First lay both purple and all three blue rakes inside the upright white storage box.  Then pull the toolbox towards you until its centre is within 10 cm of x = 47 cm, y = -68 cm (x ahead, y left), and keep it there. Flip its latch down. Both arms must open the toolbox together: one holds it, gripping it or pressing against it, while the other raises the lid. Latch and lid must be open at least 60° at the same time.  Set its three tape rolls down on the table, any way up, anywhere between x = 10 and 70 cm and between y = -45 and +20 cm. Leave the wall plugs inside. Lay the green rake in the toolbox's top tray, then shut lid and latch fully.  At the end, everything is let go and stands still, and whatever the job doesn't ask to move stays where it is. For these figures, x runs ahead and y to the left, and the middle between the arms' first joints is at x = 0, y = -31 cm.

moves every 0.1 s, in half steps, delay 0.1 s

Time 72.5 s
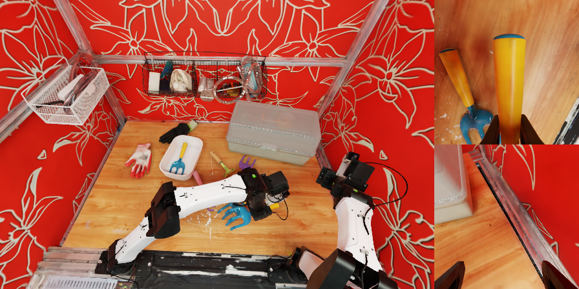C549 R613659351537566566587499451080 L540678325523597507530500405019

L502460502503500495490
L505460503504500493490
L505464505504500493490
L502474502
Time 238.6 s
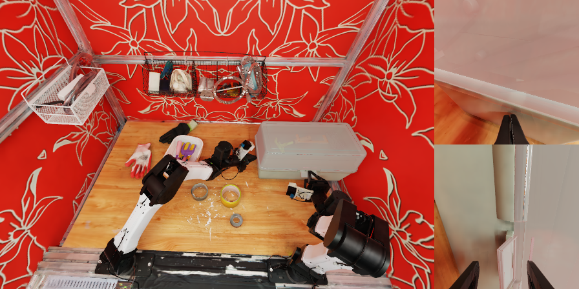C549 R597673362501517598502402517049 L546678389592522531532500405000

R506444501523502497500 L511508488
R506448499521502499500 L511508488
R505452497519502498500 L511508488
R505454497517500498500 L511508488
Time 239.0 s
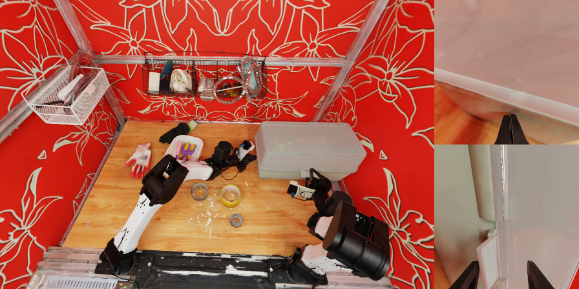C549 R597669362501512599502401512049 L546678389592522531532500405000

R504448499519500496500 L511508488
R504444499522500495500 L511508488
R502440500522500493500 L511508488
R502442500522500493500 L511508488
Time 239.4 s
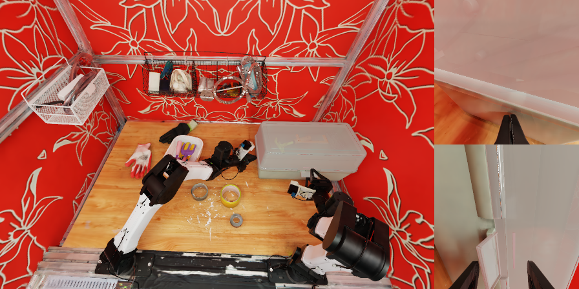C549 R597668361502511599504401511050 L546678389592522531532500405000

R504442501523500491500 L511508488
R503444503521500490500 L511508488
R503444503521500490500 L511508488
R503444503521500490500 L511508488
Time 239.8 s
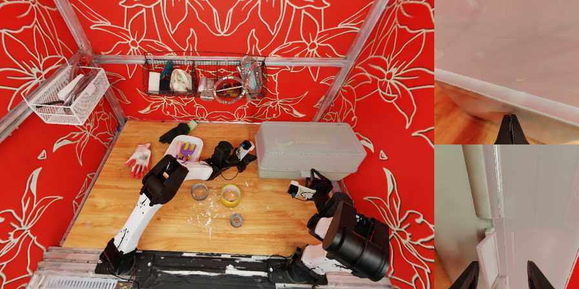C549 R597668361502511599505401510050 L546678389592522531532500405000

R503444503521500490500 L511508488
R503446503521500490500 L511508488
R503448505519500490500 L511508488
R503454505517500489500 L511508488
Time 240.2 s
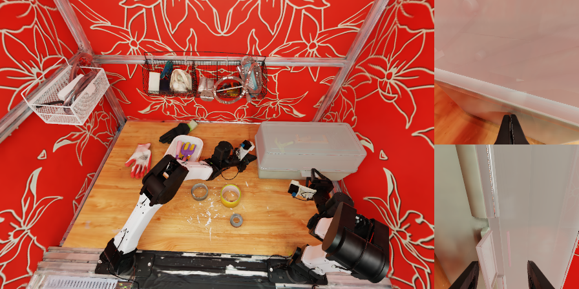C549 R597666361502508600505400508050 L546678389592522531532500405000

R503466505512500490500 L511508488
R503476505510500494500 L511508488
R503484505505500495500 L511508488
R503492503 L511508488
